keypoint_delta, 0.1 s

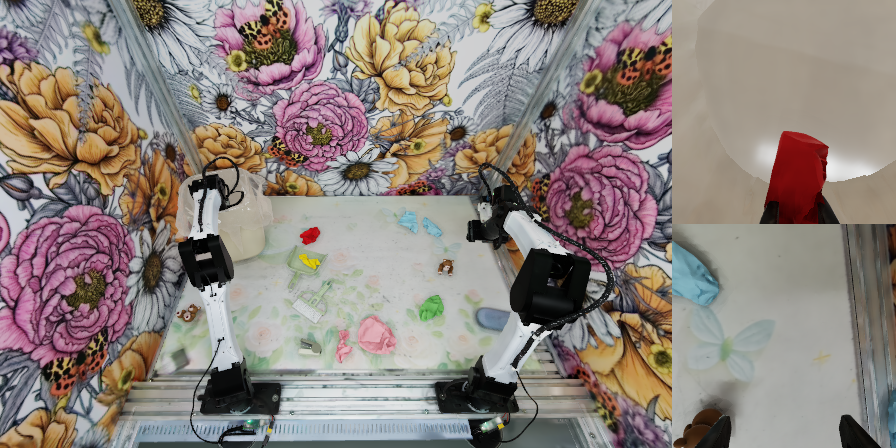R 470 749 570, 11 91 40, 99 -6 -12, 63. L -378 797 611, -4 100 4, 97 3 23, 21. Camera 880, 0 77 64, 100 1 0

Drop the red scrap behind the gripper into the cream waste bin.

R500500500496501500504500499 L492516496485499495525501504
